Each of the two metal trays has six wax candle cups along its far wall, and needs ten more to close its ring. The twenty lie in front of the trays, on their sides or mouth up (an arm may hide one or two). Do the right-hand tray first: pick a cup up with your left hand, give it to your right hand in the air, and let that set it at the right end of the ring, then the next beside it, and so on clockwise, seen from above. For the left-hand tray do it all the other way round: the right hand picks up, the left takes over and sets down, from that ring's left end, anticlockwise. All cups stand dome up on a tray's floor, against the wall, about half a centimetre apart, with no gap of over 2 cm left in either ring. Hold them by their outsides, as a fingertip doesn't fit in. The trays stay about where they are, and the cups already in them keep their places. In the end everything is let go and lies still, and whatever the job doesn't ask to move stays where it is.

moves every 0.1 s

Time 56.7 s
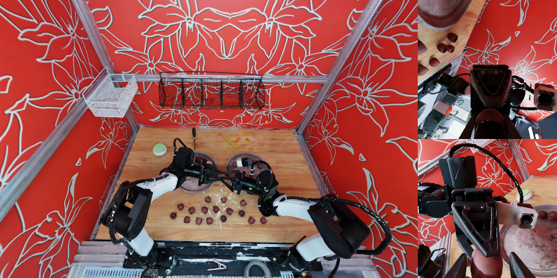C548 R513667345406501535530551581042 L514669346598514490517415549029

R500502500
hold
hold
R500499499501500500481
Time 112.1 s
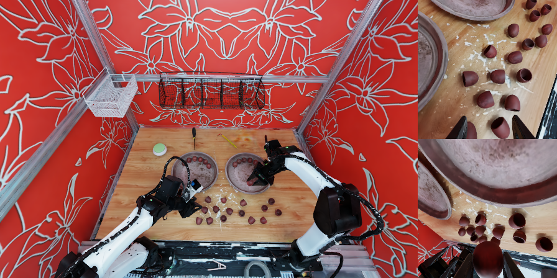C548 R550686348446584495572542445028 L488689323566570527555480419048

R539519522501515480500 L476520497503495515500
R540520523502518478500 L477523496503494516500
R539521525503519478500 L480523496502494516500
R529515520504515483500 L486518496501496513500
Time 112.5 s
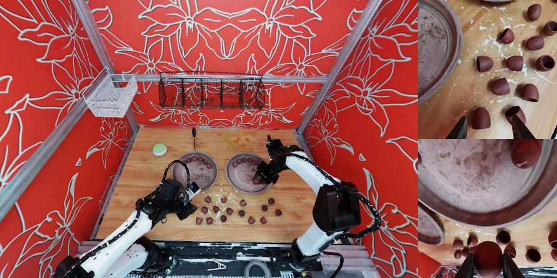C548 R559690352461592501570530435028 L482694323554577533561491421048

R526515518504516482500 L488516497501495512500
R525517516503516481500 L489516498501495511500
R522516512502514484500 L491515497500495509500
R519517509502514483500 L491515498500495508500
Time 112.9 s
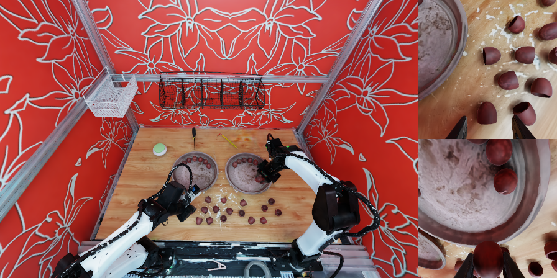C548 R563693356472596506565524428028 L481696323547581536563498422048

R516517507502513484500 L493514498500495507500
R514517506502513484500 L494514498500495506500
R513515505502511487500 L495511499500496505500
R513514505502510488500 L496509501500496503500
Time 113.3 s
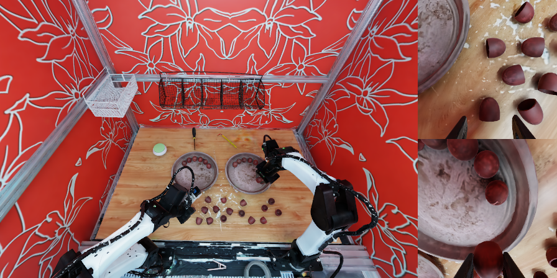C548 R565696357483598509560518422028 L480699323541583537565503424048

R512514504502509488500 L497507501500497502500
R511515504502509488500 L498508500500497502500
R511516503501509488500 L498508499
R511513503501507490500 L498507499
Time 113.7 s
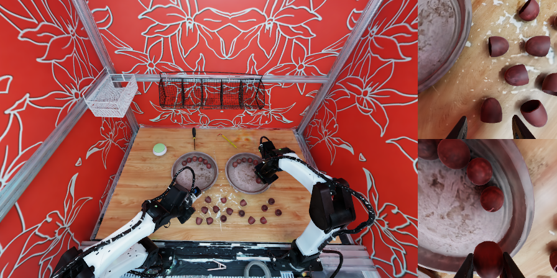C548 R565698357490599510556514418028 L480700323539584538566504425048

R511510503502505492500 L498506499
R510507502502504493500 L499504499
R509506502502503494500 L499504498
R509505502502502494500 L499505498
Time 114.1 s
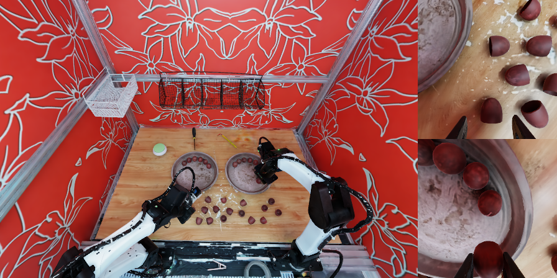C548 R566700358493599510553512416028 L480701323538584539566504425048

R509505502502502495500 L499504498
R507504501501501496500 L499502499
R505502501501501497500
R503500501
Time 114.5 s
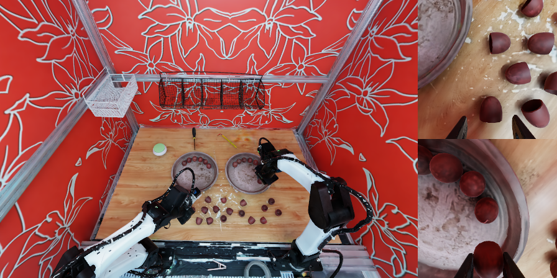C548 R568701358497599511553511416028 L479701323538584539567504426048

hold
hold
hold
hold
R499508499497499500500 L501508501497501503500
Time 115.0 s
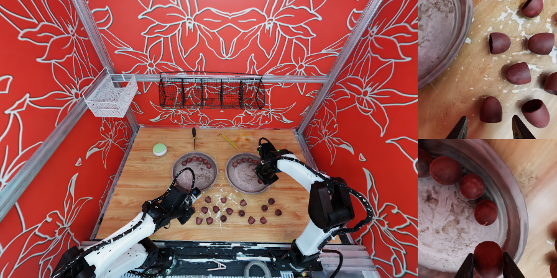C548 R568701358498599512552511416028 L479702323538584538567504426048

R499514498494499499500 L501514501493501505500
R499517498493499499500 L501516501492501506500
R499517498494499499500 L502510502494501505500
R499511500496499499500 L504502505497500503500
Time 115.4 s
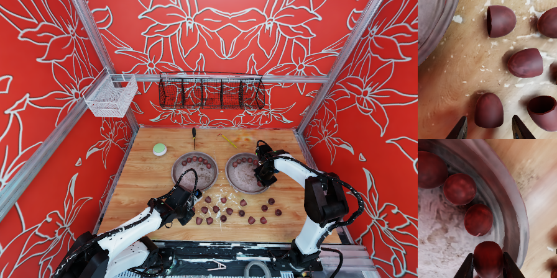C548 R569706357500600505553504415028 L478709321531590530567502425048

R498508501497499500500 L505500506498500502500
R498509502496499500500 L504501506498500502500
R498506502 L503499506
R498505503 L504499506499500501500
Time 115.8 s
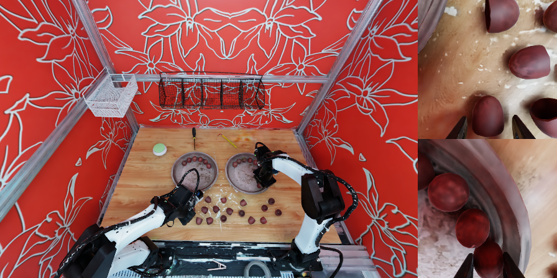C548 R569710356501600501553500415028 L478711321529592526566501425048

R498503504499499500500 L504499506498500501500
R498504504498499500500 L504500506498500502500
R498504504 L503498506
R498501504 L503496505
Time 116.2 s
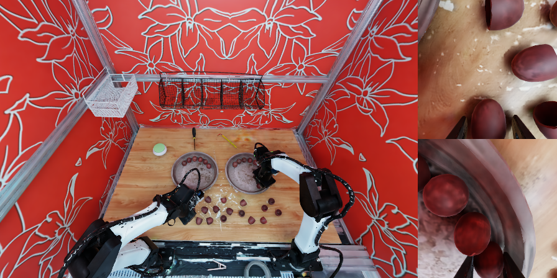C548 R569711357501600500553499415028 L479712321527593524566500425048

R498499503 L503494505
R498498503 L503494505
R498498503 L503494505
R498498503 L504494505
R499498501 L502496504
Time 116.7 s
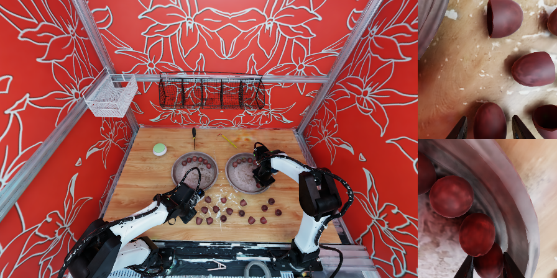C548 R568711358501600500553499415028 L480711323527593525566501425048

R499499499
L499501498
L499501498
hold
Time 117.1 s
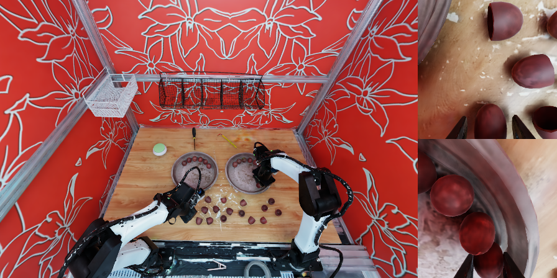C548 R568711357501600499553499415028 L480711323527593525566501425048

hold
hold
hold
hold
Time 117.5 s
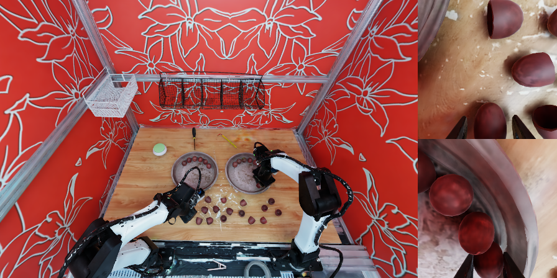C548 R568711357501600499553499415028 L479711323527593525566501425048

R499500500500500501514 L500500500500500500476
R499500500500500501510 L500500500500500500476
R500500501500500500505 L500500500500500500487
L500500500500500500495
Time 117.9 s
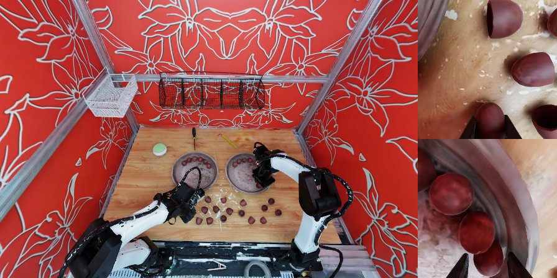C548 R568711357501600499554499416038 L479711323527593525566501425029

L500500501500500500495
L500500500500500500495
L500500500500500500505
R501499500 L500499500
R501498500501500500500 L500498500501500499500
R500488500504500501500 L500488501505500495500
R500478501507500502500 L501477501510500492500
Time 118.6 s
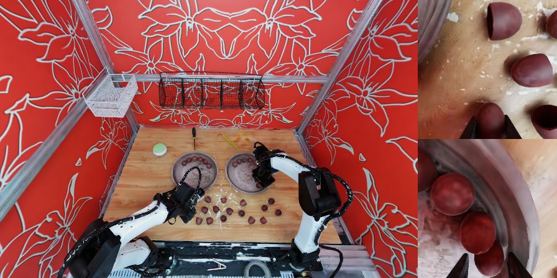C548 R568711357501600499554499416038 L480711323527593525566501425029

R500469500510498504506 L501469501514501489500
R499462499513496505506 L499470498514501489500
R497467496510493506512 L497480496508501492500
R494476494507490507508 L498487495504503494500
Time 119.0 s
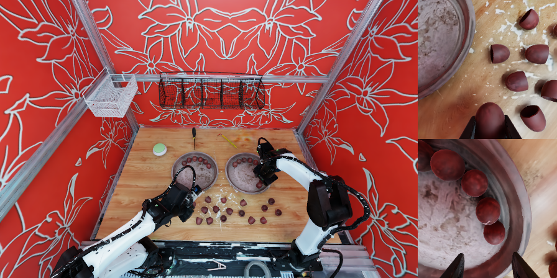C548 R567701358496599510557511419049 L481697324539582541567505426029

R486481489504486508500 L504486498502506491500
R479480483503483509500 L510480500502510487500
R467471477503479510500 L523471505504513482500
R458464474504476511500 L534463509506516479500
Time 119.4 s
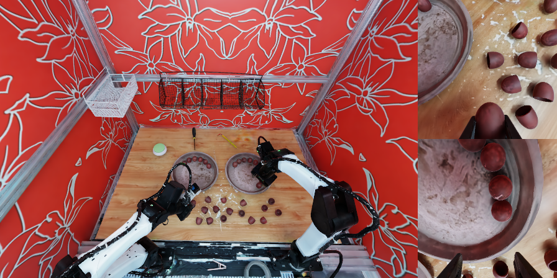C548 R562696355489599511567516427051 L481694325547579539565500424029

R457464474503477511500 L541462512507516478500
R459464478504480511500 L541464514508515478500
R463466482504483510500 L538467513508514479500
R463467482504483510500 L537469513508513479500
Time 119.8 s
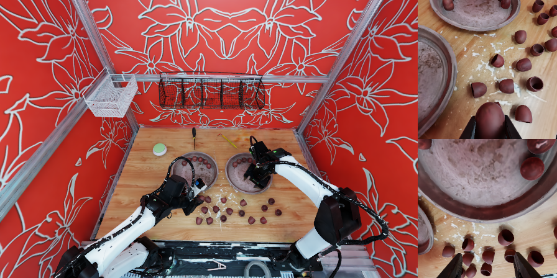C548 R547687347477597508581524446051 L492687328566568533553490416029

R462467482504483511500 L538468514509513479500
R465469484504484510500 L535469514509512479500
R464470484504483511500 L536471513510513478500
R463471484504481512500 L536472512510513476500
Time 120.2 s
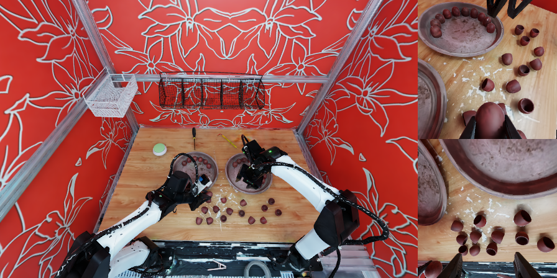C548 R536680343469595505587531461051 L501683331578556528542486411029

R469476487503484511500 L530475509509511479500
R471480489503483511500 L527480506508512478500
R473485491503483510500 L524485503508512479500
R474489492503484509500 L520491500507512481500
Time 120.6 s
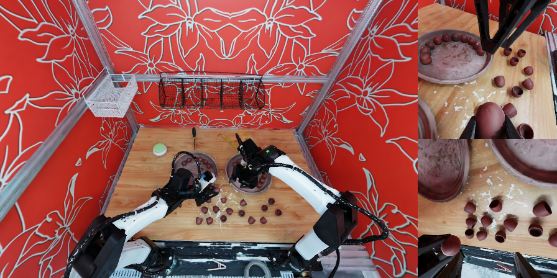C548 R528675339461592501589539477051 L509681334588541523532483407029

R475494493502484509500 L516493499507511482500
R478496495502485509500 L512491499508510482500
R480496497502486509500 L510492499507509483500
R482495498503487509500 L507492498507508485500
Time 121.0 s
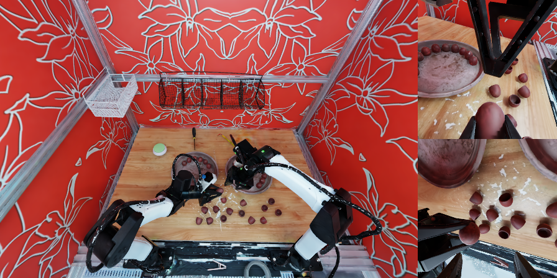C548 R523675337457590495590542489051 L513683335594529517523482404029

R485494499503490508500 L505489497507507488500
R486495500503491508500 L503490496507506489500
R486497501503491508500 L501495496506506490500
R485498501503490509500 L500501496504506491500
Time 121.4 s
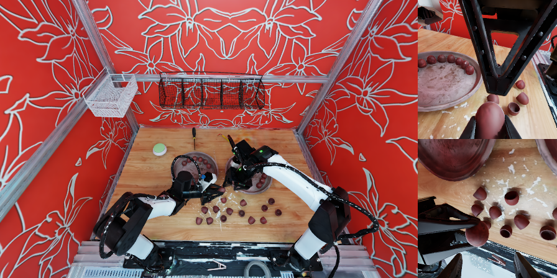C548 R522675336455589492589545495051 L514682335597521514518484403029

R485498501503490509500 L500503495503505492500
R487497501503492508500 L499497495504504493500
R489496502503495506500 L498494494504503494500
R491496502503497505500 L498493494504503495500
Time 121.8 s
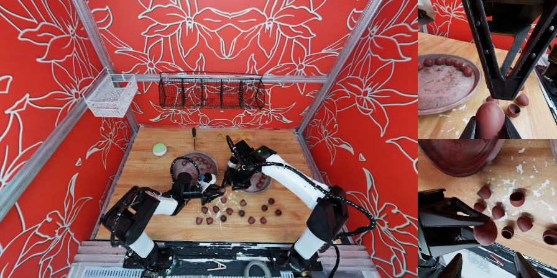C548 R520676335452587489588548501051 L515683336598516512515484402029

R492496502502498505500 L497496494503502497500
R492496503502498505500 L497499494502502498500
R493496503502498505500 L496500494
R494496502502499504500 L497500496
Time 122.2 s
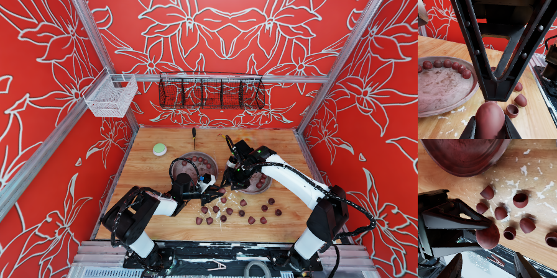C548 R519676336450586489586550503051 L515683335598514511513485402029

R496497502501499503500 L498499498
R498499500
hold
hold
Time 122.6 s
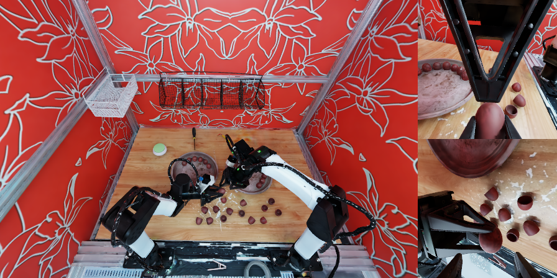C548 R517675336448585490585552504051 L514682334599513510512486402029

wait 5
R499507498498500498500
R497511497497499497500
R496514497497499497500
R495516497496498496500
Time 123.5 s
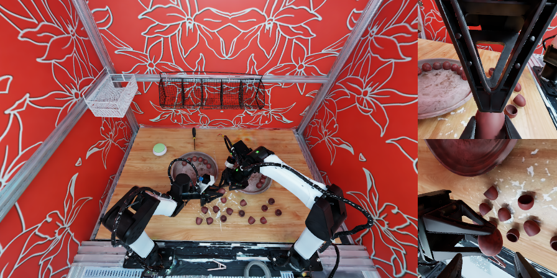C548 R517677335450586488586551505051 L514683334599513510512486402029

R495514497497499497500
R495512498497499497500
R495509498498499498500
R495510499498499497491
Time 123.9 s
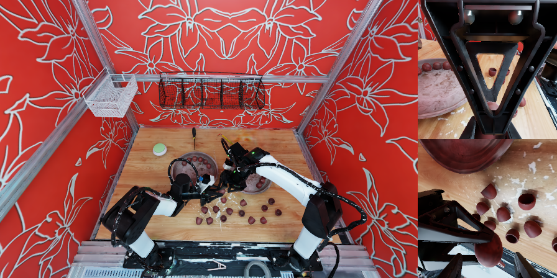C548 R515680334452586485587549505049 L514683334599513510512486402029

R495510500498499497491
R496508500498499498494
R497504502
R498501502
